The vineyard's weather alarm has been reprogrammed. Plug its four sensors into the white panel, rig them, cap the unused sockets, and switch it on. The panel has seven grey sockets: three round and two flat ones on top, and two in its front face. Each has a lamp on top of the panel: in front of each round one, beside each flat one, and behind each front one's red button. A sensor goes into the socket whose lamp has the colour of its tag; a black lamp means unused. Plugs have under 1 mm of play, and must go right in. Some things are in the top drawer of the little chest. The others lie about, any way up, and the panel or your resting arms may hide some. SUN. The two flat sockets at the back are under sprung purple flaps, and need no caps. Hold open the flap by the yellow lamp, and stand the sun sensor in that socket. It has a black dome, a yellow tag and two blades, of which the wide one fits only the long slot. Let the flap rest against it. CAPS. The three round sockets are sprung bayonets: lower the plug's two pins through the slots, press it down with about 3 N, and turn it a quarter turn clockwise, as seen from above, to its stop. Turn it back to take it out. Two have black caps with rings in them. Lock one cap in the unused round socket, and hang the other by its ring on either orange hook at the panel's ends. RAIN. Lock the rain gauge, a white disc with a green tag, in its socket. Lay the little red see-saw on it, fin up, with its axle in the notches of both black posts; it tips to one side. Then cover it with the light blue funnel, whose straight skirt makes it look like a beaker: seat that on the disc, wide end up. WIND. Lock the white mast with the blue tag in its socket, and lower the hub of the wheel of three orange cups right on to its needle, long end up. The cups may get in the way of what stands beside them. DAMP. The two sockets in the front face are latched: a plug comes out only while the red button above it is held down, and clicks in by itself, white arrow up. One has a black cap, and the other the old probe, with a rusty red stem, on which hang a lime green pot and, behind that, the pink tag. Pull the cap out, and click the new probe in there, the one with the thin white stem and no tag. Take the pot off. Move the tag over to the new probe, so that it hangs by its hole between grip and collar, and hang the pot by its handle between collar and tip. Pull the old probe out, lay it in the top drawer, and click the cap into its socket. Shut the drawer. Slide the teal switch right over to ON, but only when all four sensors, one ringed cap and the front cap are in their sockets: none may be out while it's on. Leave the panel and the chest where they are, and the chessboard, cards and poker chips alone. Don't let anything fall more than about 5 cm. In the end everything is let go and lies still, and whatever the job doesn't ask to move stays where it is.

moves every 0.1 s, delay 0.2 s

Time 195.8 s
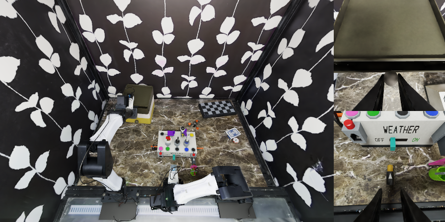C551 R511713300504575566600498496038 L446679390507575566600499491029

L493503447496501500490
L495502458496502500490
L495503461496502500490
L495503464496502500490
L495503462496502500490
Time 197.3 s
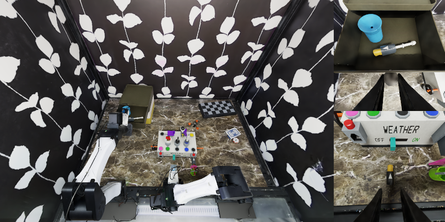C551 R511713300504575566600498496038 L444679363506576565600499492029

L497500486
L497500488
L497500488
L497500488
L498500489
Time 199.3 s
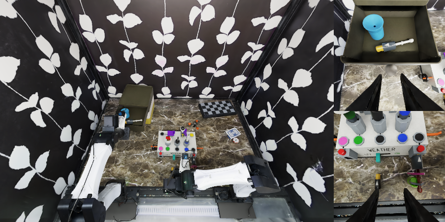C551 R525700307502582557600502494051 L442673355505578563600500493041

R544494501490496494500 L502459506499482495500
R545497499490495495500 L501468509499479495500
R546499496489494496500 L500479509498478494500
R545502494489494496500 L500485509498478494500
R529503495492495496500 L500489512499476493500
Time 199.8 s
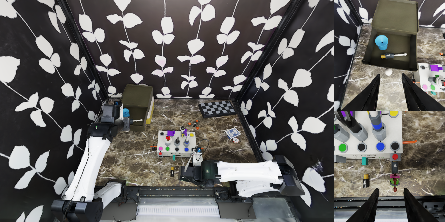C551 R541694309500587549600503496051 L443656357498576565600496508047

R515506495494496495500 L501492515501473492500
R505508496496497495500 L502495518502471492500
R504508497497498495500 L502496520503470491500
R503508498498499496500 L502495521504469491493
R503507499498499496500 L502494520504468491493
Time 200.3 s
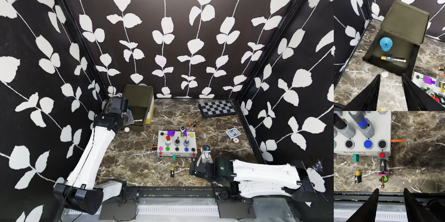C551 R549692308498590543600503500051 L445653361486578561594490534047

R503506499498500497500 L502494520504468492500
R501503500 L501495519504468492500
L501497518504468492500
L501497516503469493500
L502498516503469493500
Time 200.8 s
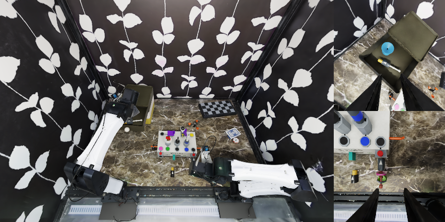C551 R550694308500591541600500500051 L447652369474579556575480563041

L503499515503469493500
L503501514502469493500
L502502512501469494500
L501509508499470495500
L500517503497470496500
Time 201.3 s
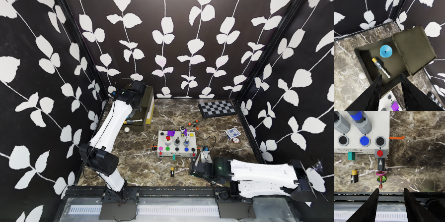C551 R550694308500591541600499500051 L449650377465580548547471583041

L497532495493472499500
L495538490491474500500
L495536489491479502500
L495532489492483502500
L496530490492487503500
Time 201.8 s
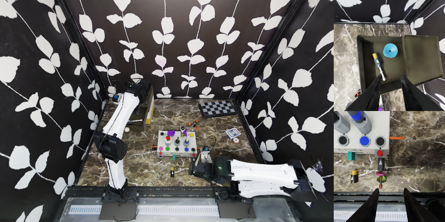C551 R550694308500591541600499500051 L449657379457584532516472595041

L496529491492489503500
L498526492493491503500
L498524493493493503500
L498521494493494503500
L498520495493495503500
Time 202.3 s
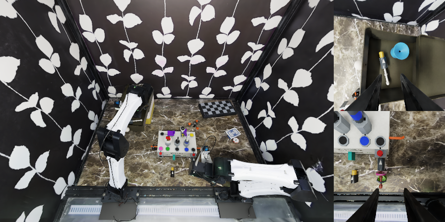C551 R550694308500591541600499500051 L449665376454586522503477597041

L498520495493495502500
L498521494493495502500
L498519494493495502500
L499517495494496502500
L500514496494497502500
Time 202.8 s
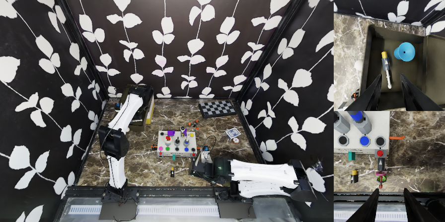C551 R550694308500591541600499500051 L448668375453586518499479598041

L500512496495497502500
L500512496495498502500
L500511496495498502500
L500510496495499502500
L500506496496499501500
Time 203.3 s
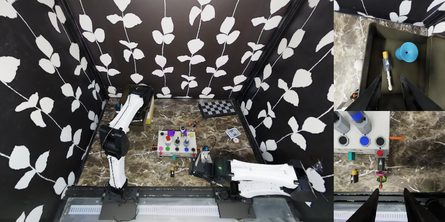C551 R550694308500591541600499500051 L448670375452586516497481598041

L500502497
L500500498
hold
hold
hold
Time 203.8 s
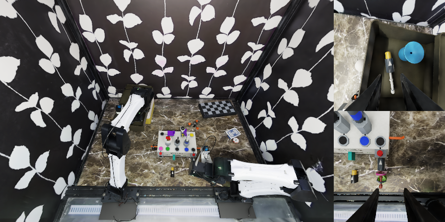C551 R550694308500591541600499500051 L448672374451586511496485599041

hold
L496507502499501500500
L493513504498501500500
L493515505
L492514507499500500500
L493513507499501500500
L493513506
L493513505498501500500
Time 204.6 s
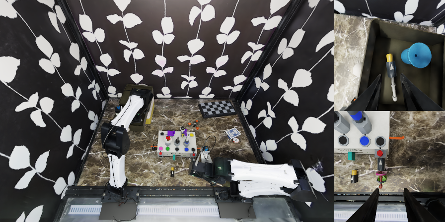C551 R550694308500591541600499500051 L446676374450586508495488599041

L494511505
L495509505
L495510503499501500500
L495508503
L496505503
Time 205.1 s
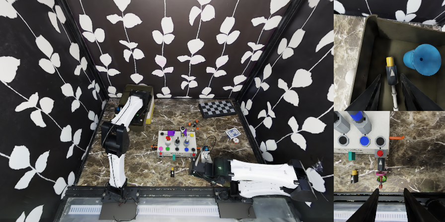C551 R550694308500591541600499500051 L444680374450586506495491599041

L497504503
L498502503
L498501503
L498501503
L498501503
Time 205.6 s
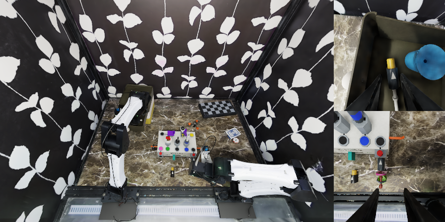C551 R550694308500591541600499500051 L443682374450586505495492600041

L498500503501500500471
L499499502501500500471
L500499501500500500484
L500499501500500500490
L500499501500500500490
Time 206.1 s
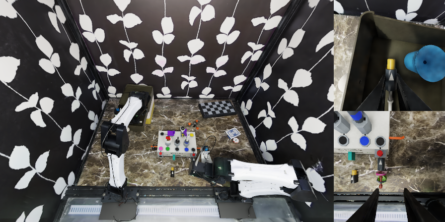C551 R550694308500591541600499500051 L442682375450586505495491600022

L500499501500500500490
hold
hold
hold
hold
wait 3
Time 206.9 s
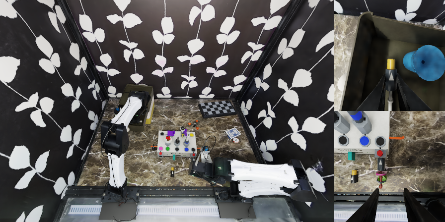C551 R550694308500591541600499500051 L442682375450586506495491599022

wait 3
L500492499
L500484499
L502467497504504500490
L504454494507507501490
L507446487510513502490
L509434483515517502490
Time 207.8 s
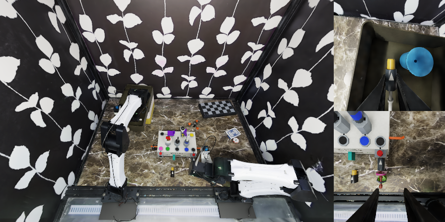C551 R550694308500591541600499500051 L443677376450587507496490599022

L514443474514521503490
L516461468510523504490
L520487467504523506490
L524500471501523506490
L520502480502518505490
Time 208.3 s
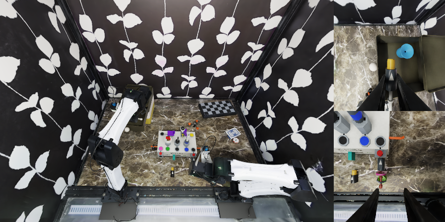C551 R550694308500591541600499500051 L448660366455585527518479596022

L519501479503518503490
L519500476504518503490
L517498478504516502490
L519498477504517502490
L520500476504518502490
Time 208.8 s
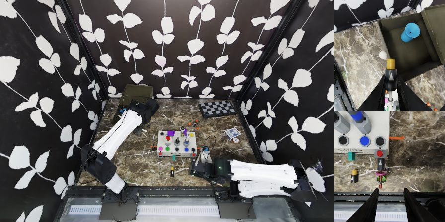C551 R550694308500591541600499500051 L457664354459585533543486589022

L517502478503515503490
L519501476503516502490
L519502474503517502490
L515503476503515502490
L517502474503516502490
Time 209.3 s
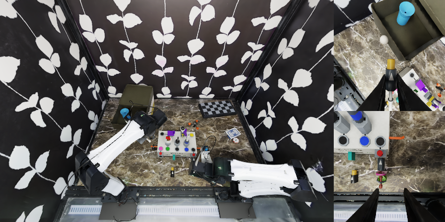C551 R550694308500591541600499500051 L466666344465585540562490577022

L518503473502517502490
L515503476502515502490
L515504473502515502490
L516505471501516501490
L514505474501514501490
